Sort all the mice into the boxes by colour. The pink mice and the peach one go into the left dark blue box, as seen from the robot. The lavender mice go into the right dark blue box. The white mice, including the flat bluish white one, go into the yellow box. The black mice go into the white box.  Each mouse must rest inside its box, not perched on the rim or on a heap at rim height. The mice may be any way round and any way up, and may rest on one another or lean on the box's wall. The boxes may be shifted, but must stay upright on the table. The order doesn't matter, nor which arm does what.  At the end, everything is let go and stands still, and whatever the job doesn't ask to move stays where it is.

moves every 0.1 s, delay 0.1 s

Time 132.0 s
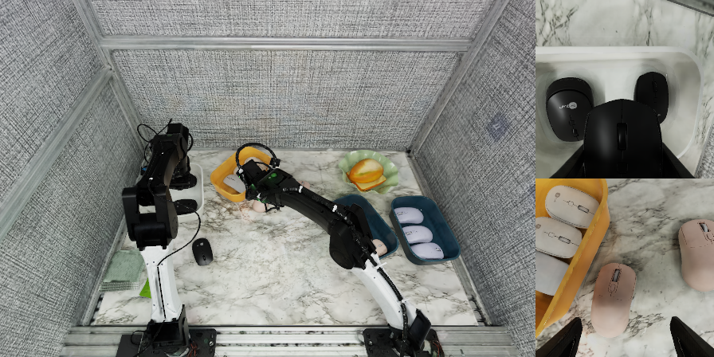C551 R505700399502580560597513478079 L422700406477595524487473595059

R483510511506496499500 L493513510
R485510510505497499500 L495513506
R488510508504497499500 L496513504
R490510507504498499500 L498512504
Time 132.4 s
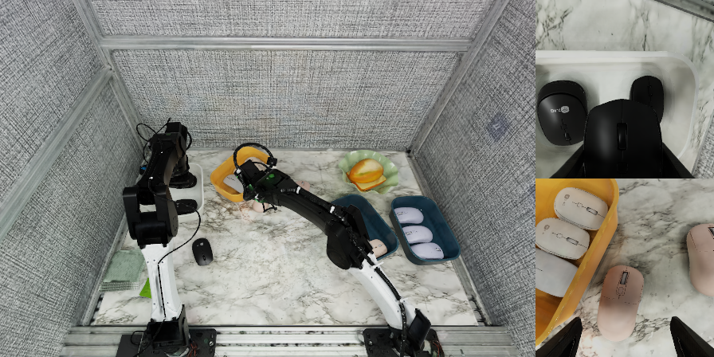C551 R503700400501579562597514481079 L421700408477594524485472595059

R492510505503498499500 L498512504
R492510505503498499500 L498512504
R492510505503498499500 L498512504
R493510505503499499500 L498511503
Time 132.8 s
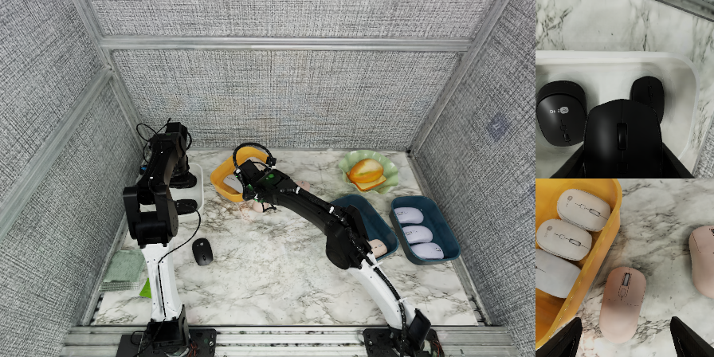C551 R502700401501578562597514482079 L421701408477595523485473595059

R495508503 L499506503
R497503502 L500500503
R499498502 L501499503
R500497501 L501499502
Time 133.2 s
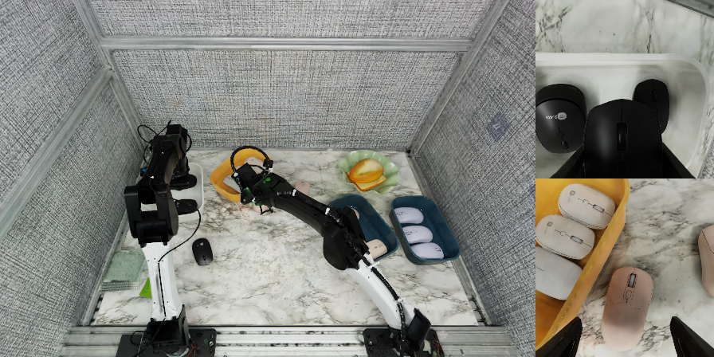C551 R501703401501577564598513483079 L420703409477595522484474595059

hold
hold
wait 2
R502503503500498500500
R503507506500496500500
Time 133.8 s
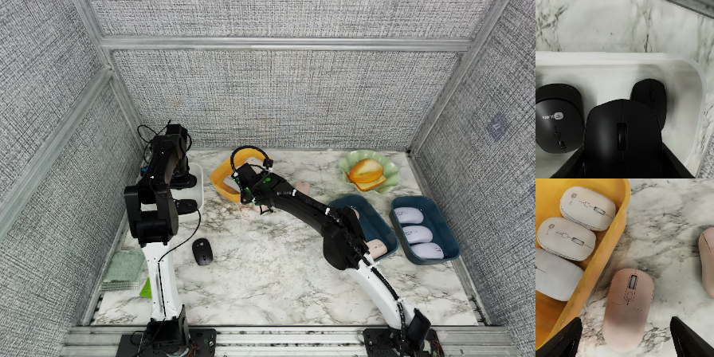C551 R501702402501577564598513483079 L420703409477595523484473595059

R503515505499497500500
R502518503
R499513504500498503500
R499514504500499503500
